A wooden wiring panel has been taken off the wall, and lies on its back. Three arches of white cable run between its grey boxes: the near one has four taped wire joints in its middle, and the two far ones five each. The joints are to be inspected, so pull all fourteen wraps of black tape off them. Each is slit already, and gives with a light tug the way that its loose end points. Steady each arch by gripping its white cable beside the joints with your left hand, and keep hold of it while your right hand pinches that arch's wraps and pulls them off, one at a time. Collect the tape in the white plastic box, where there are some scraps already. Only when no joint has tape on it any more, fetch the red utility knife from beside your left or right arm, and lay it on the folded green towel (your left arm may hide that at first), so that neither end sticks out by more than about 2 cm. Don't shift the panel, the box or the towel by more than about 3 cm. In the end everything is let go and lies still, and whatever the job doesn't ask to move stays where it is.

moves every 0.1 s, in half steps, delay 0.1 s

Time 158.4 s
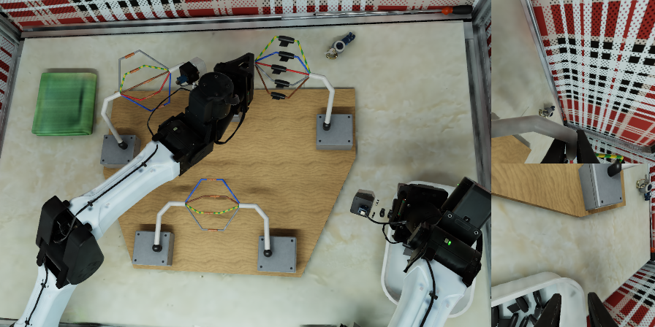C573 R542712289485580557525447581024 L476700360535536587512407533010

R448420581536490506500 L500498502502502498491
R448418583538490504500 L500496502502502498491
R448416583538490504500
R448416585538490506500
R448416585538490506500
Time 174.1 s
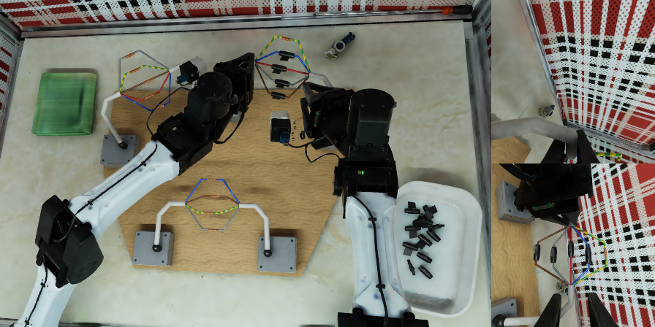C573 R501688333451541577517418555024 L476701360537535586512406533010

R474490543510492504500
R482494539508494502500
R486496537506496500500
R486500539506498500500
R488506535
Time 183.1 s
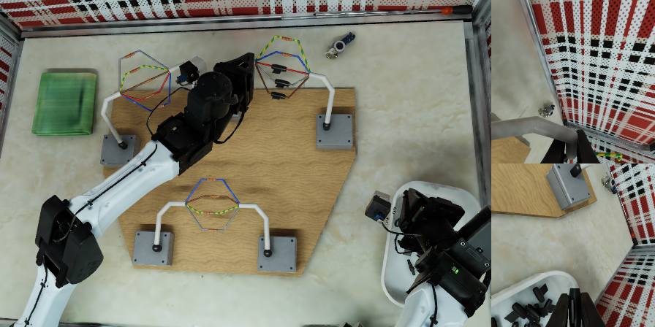C573 R547710285487569571546441566010 L476701360537535586512406533010

R517568435476510505491
R507576440476506507491
R500578448478504511491
R496570458482500511491
R492560468486498511491
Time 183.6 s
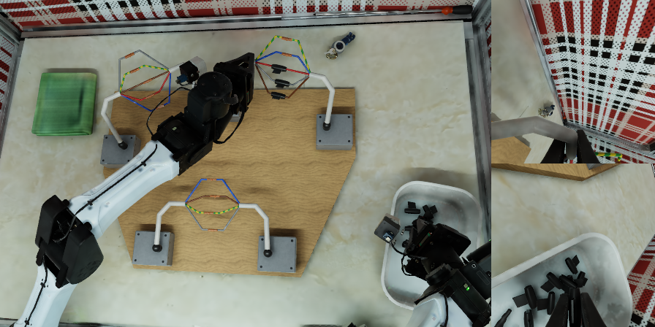C573 R552722273491578562554451569010 L476701360537535586512406533010

R493548478490498508491
R493542482492498508491
R496530490494498506516
R496522494496498506516
R494514498498496504513
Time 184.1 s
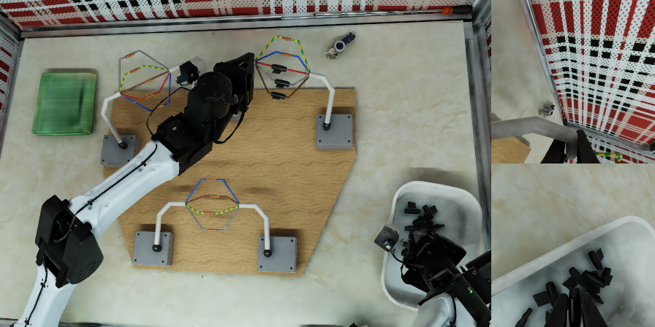C573 R551729269489581558556457571018 L476701360537535586512406533010

R494512498498498506500
R490488498498498504500
R486464501500498502500
R483426521508492496500
R482396543514486489500
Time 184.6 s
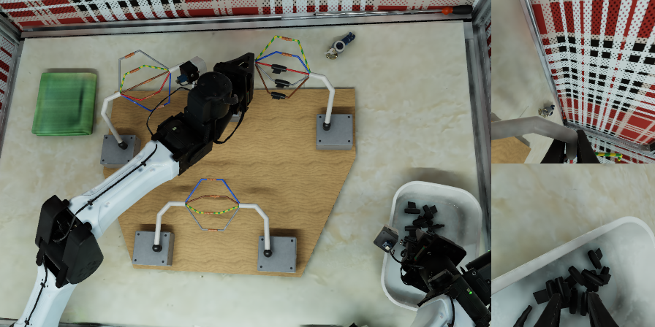C573 R551727269490581558554455571024 L476701360537535586512406533010

R463396568520480493500
R442410579520478503500
R427440576519478511500
R429452573519482515500
R439454571521486513500
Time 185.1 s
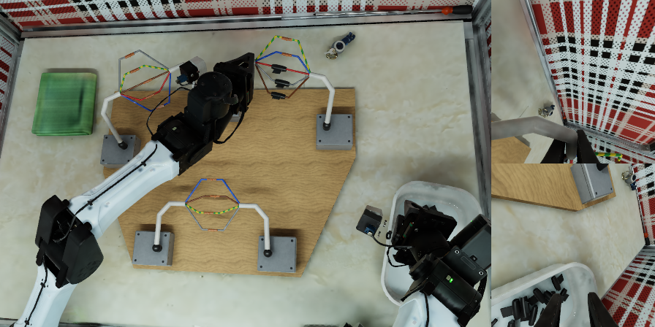C573 R543711281486574566538443573024 L476701360537535586512406533010

R441452575523486511500
R442450577525486511500
R442450579525484511500
R442452581525484511500
R442454583525484511500
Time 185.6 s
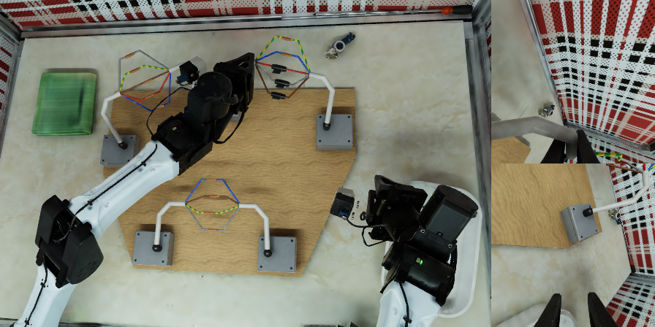C573 R530706293476567570532437571024 L476701360537535586512406533010

R440454583525484511500
R440452585525484511500
R440450587525484511500
R440450587525484511500
R440450585527482511500
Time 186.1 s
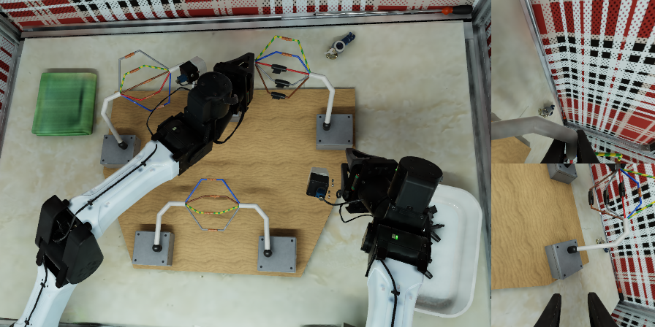C573 R518702305465558573526431567024 L476701360537535586512406533010

R438452585526482509500
R436452585526482509500
R434452585527480511500
R434452585527480511500
R434454585527480511500
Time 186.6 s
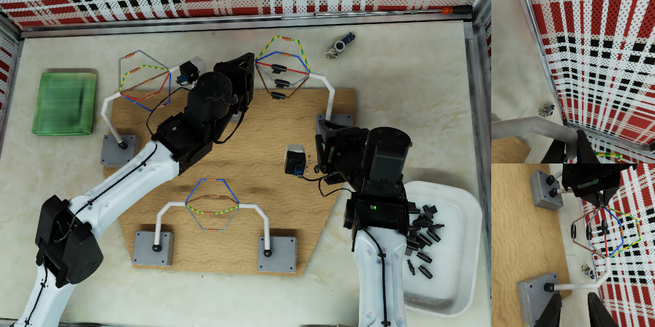C573 R507698319454549575521424562024 L476701360537535586512406533010

R434458583527480511500
R440464579527480511500
R447468571522482509500
R455472560520484509500
R464472544516486507500
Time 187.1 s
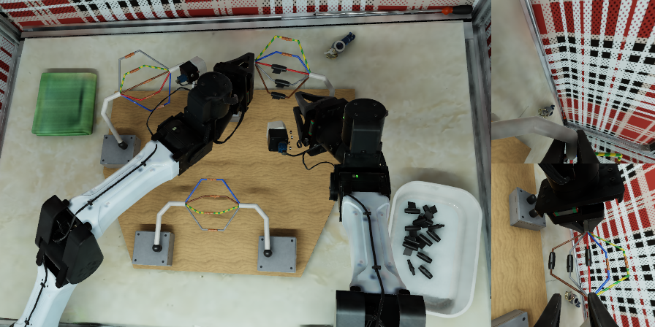C573 R497696332446539574517418555024 L476701360537535586512406533010

R470480537512490507500
R476488535508492506500
R476494535506492506500
R478496533506494506500
R479498531504494506500
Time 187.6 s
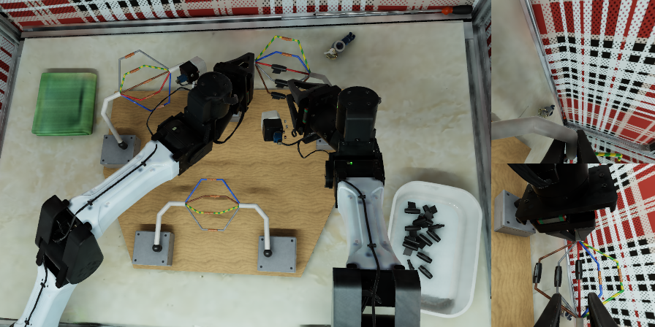C573 R494695337443535574516416552024 L476701360537535586512406533010

R479498529504494506500
R481496531504496506500
R483496525504496506500
R483494521504496506500
R485494519504496506500
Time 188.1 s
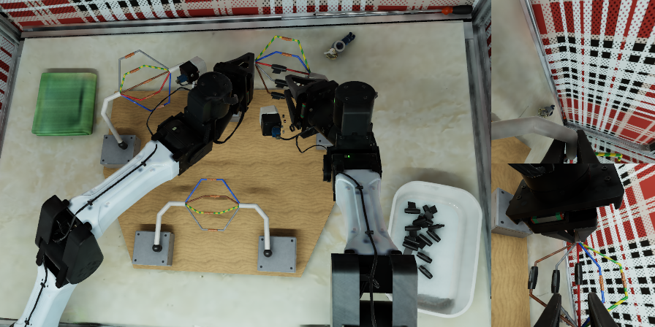C573 R494697340442534574516416551024 L476701360537535586512406533010

R485494519502496504500
R485494517502496504500
R485494515502496504500
R485498513502496504500
R485498513502496504500
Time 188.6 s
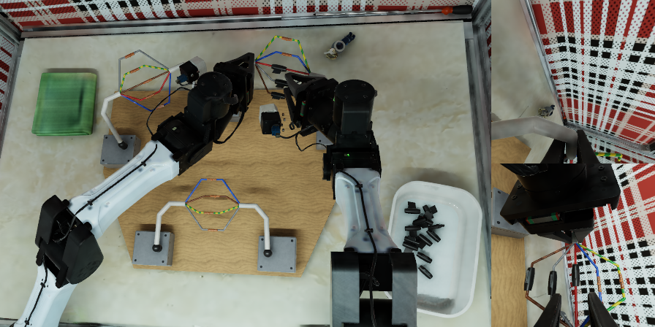C573 R493696341442533574516415551024 L476701360537535586512406533010

R488498511
R492494506
R496492504
R498494502
hold
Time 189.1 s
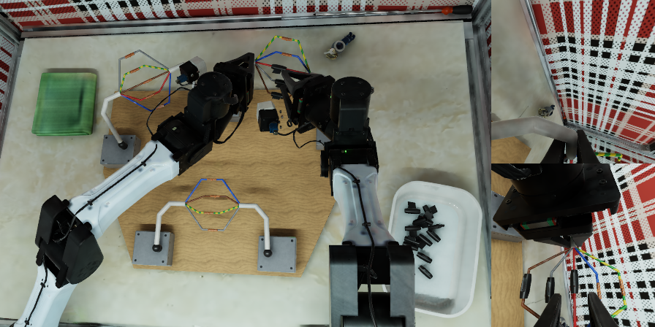C573 R492696342441532574517415550024 L476701360537535586512406533010

hold
R500504500
R500504500
hold
hold
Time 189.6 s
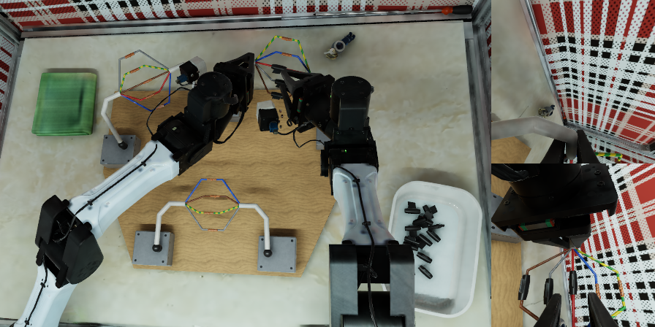C573 R492696343440532574517415550024 L476701360537535586512406533010

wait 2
R494510508
R489518519
R487524529
R490520535
R496512534
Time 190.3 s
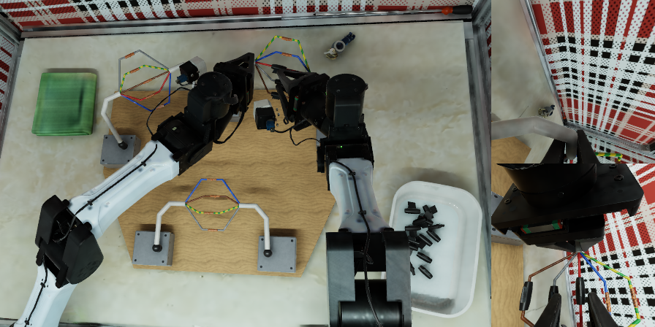C573 R489699345439532572516416551024 L476701360537535586512406533010

R500506532
R502504532
R504504534
R503504526
R505502514
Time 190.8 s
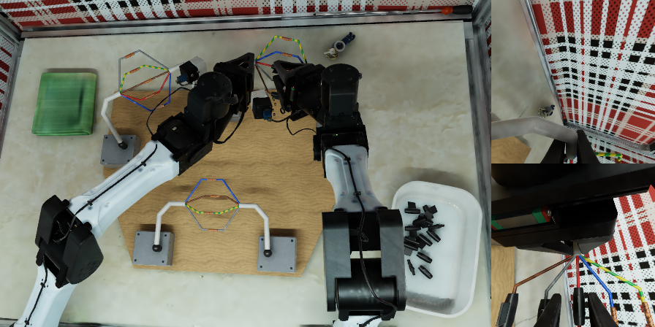C573 R488701351439532572516415551024 L476701360537535586512406533010

R506502506498504500475
R506502504498504500475
R506502504498504500491
R506504504498504498491
R506504504498504498491
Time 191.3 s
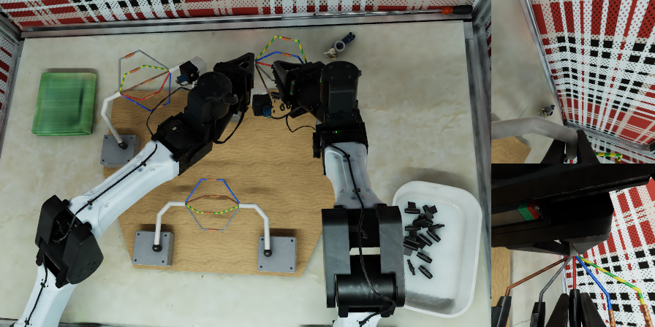C573 R488701352439531573516415550010 L476701360537535586512406533010

R504500498502488506491
R502498494505474516491
R498496490507464520491
R497494486507462522491
R497492482507466518491
R499490482509470516491
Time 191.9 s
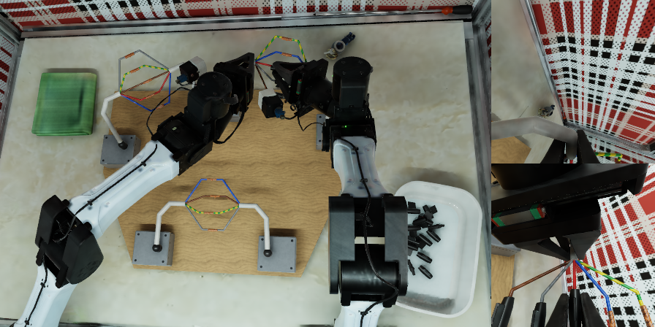C573 R487700351426524563517416552010 L476701360536535586512406533010

R501490480509478512491
R505492480506484508491
R509492480504490506491
R511492477502490506491
R509492474500490506491
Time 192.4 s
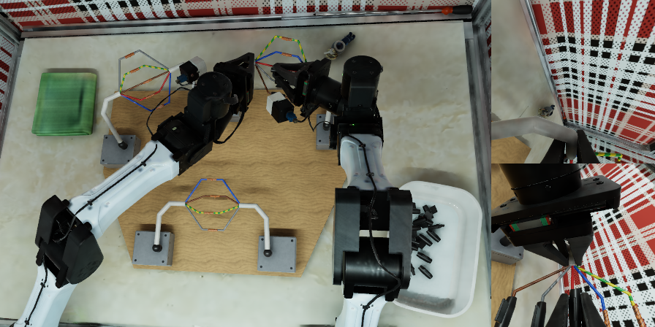C573 R488698349419517556517415550010 L476701360536535586512406533010

R507496472500490504491
R505498476500492504491
R503498478500494502491
R501498482
R501498482
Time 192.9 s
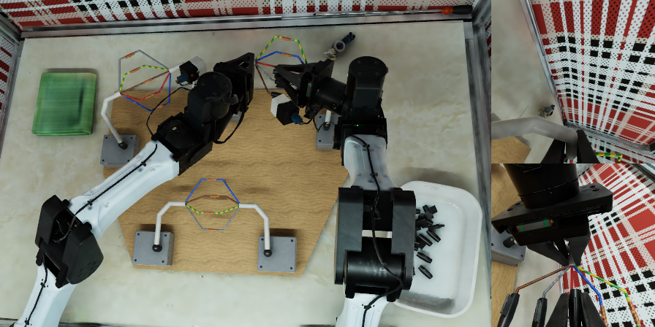C573 R489698348417515553517415550010 L476701360536535586512406533010

R501498482
R503498482
R503494486
R502486492
R500484496
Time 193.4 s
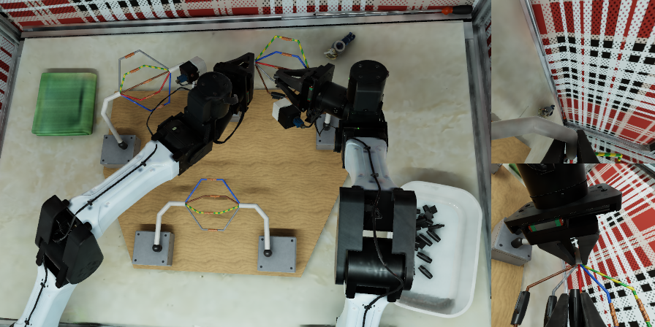C573 R489699346416515552517416552010 L476701360536535586512406533010

R498488496
R500496498
hold
hold
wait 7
R509496482496502498491
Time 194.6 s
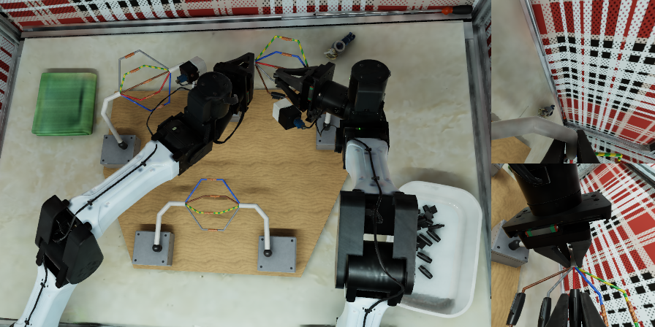C573 R489697346416514552516415550010 L476701360536535586512406533010

R520490461494506498491
R537490440490514494491
R547488434486520491491
R553496435481524487491
R555510437477526485491
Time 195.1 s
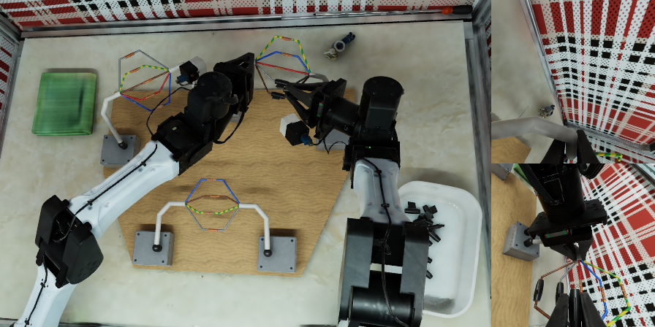C573 R494695336420519557518417552010 L476701360536535586512406533010

R559526437473528485491
R561536439471528485491
R563540439469528485491
R563540437469528485491
R563540435471528487491
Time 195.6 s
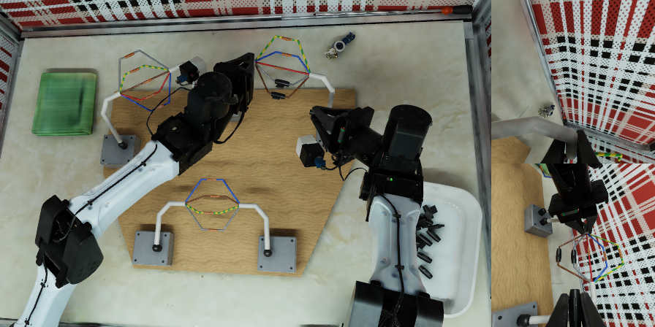C573 R507696323433532567520421558010 L476701360536535586512406533010

R563542433469528487491
R563542433469526487491
R561540433469526487491
R561542431469524487491
R559542427469524487491
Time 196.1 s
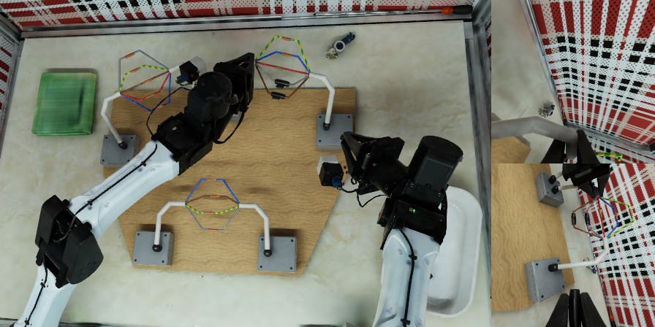C573 R520699311449546573525427564010 L476701360536535586512406533010

R557542427469524487491
R557544425467524490491
R557544425467524490491
R557544425467524490491
R552546423469524489491
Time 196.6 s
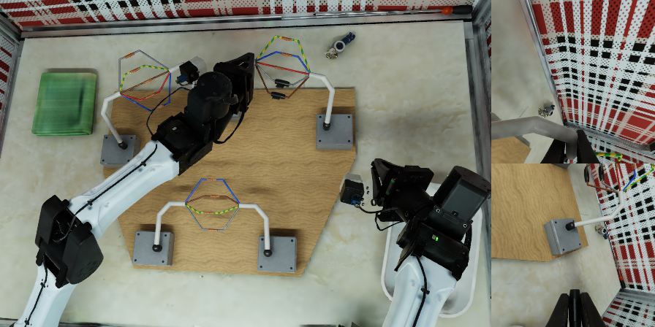C573 R534703299467560573531434568010 L476701360536535586512406533010

R552546423470524491491
R550546424470524491491
R549548426470522491491
R547552426468522492491
R545554426470522491491
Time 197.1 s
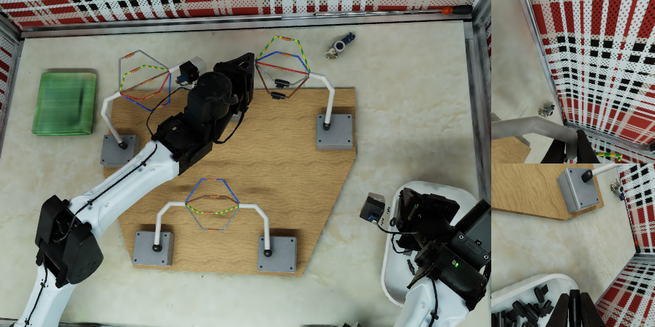C573 R546710286485572568538441571010 L476701360536535586512406533010

R541560428470522491491
R537566428470520491491
R535566432470520491491
R539566434472520491491
R541568438474520491491
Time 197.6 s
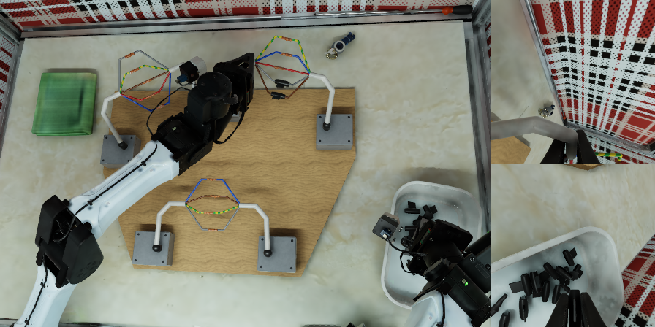C573 R554720273499582557546450573010 L476701360536535586512406533010

R534558450478514493491
R526548463482510497491
R521536473486506497491
R515530477488506499491
R509528480488504501491
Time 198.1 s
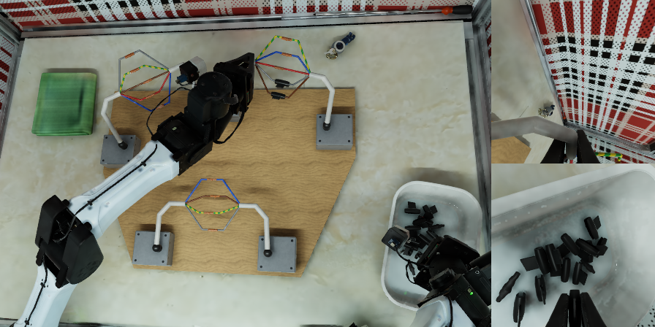C573 R560728265507587548551455573010 L476701360536535586512406533010

R503522484490502502516
R501520488492502502516
R498516490494500502513
R496516490494500504500
R488492495496498506500
